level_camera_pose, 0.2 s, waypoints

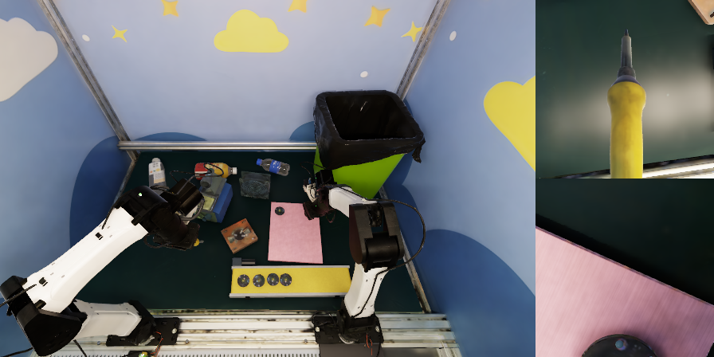R 190 848 527, -13 94 31, 93 0 37, 53. L -225 666 308, 3 99 14, 98 0 -17, 14. Camera 879, 1 77 64, 100 -1 0
R548712382487594531593500537053 L444666327503599514598500483014

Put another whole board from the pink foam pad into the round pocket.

R547715381487594531593501538054 L444666327503599514598500483000
